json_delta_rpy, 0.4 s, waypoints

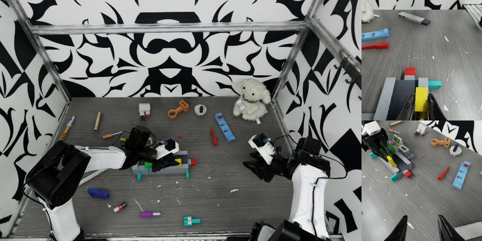R 243 -292 196, 56 58 -59, 73 -68 1, 40. L 300 -31 89, 4 -87 -48, -100 -4 -1, 14. Camera -130 -47 861, 64 -1 -77, -1 -100 0

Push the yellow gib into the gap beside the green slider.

{"right": {"position": {"x": 0.0, "y": 0.2, "z": 0.1}, "grip": 0.44}, "left": {"position": {"x": 0.5, "y": 8.8, "z": -1.8}, "rotation": {"roll": 0.4, "pitch": 0.6, "yaw": 0.6}, "grip": 0.00}}
